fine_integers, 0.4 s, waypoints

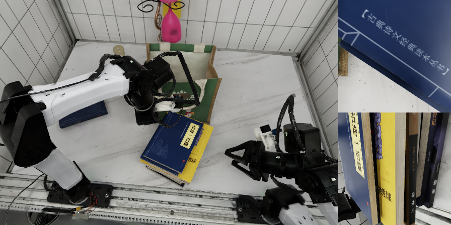R 109 -158 154, 29 77 -57, -21 -54 -82, 50. L 226 97 127, 8 -10 -99, -96 -28 -5, 0. Camera -137 5 742, 54 5 -84, 9 -100 1
10854,-15837,15404,-21534,3982,-1978,5049,22635,9715,12714,24821,-18623,1873,0

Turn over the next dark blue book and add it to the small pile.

10820,-15860,15425,-21570,4022,-2048,5066,21464,10013,12228,24747,-18573,820,30
